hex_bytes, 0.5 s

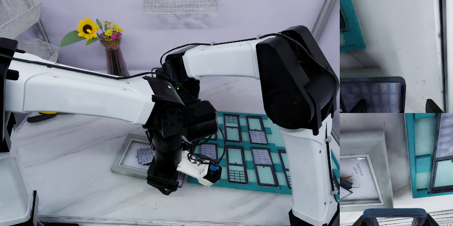R 24 480 373, -7 95 -29, 96 -2 -29, 54. L -11 481 276, 1 100 -1, -29 0 -96, 60. Camera 558, -2 68 73, 100 2 0

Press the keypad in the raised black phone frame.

80E7FE7FD7FF8028019477F880A6D48008008005E7
